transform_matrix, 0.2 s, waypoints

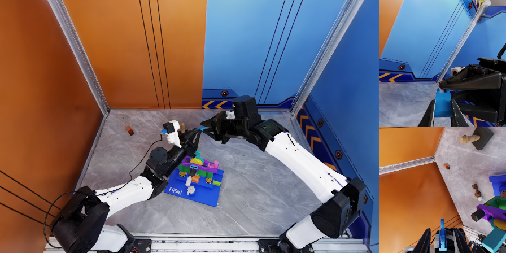R 349 -1 313, 44 75 -50, -39 -34 -85, 26. L 330 31 308, 75 -63 21, -64 -60 49, 21. Camera -135 49 872, 66 1 -75, 1 -100 -1
right matrix: 0.809 -0.394 0.437 0.349 -0.569 -0.338 0.750 -0.001 -0.148 -0.855 -0.497 0.313; gripper: 0.026
left matrix: 0.184 -0.636 0.749 0.330 0.500 -0.596 -0.628 0.031 0.846 0.490 0.209 0.308; gripper: 0.021

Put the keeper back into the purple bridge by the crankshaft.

right matrix: 0.808 -0.400 0.433 0.336 -0.570 -0.344 0.746 -0.018 -0.150 -0.849 -0.506 0.321
left gripper: 0.000
